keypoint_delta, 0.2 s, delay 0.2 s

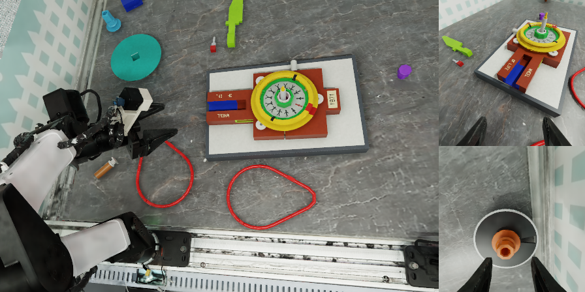R 559 629 434, 6 98 20, 98 -2 -20, 44. L -238 603 272, 78 47 42, 47 2 -88, 58. Camera 712, -19 93 32, 98 20 0

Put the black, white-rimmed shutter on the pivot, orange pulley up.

R497520507492501496501503493 L500500500502500496498500504
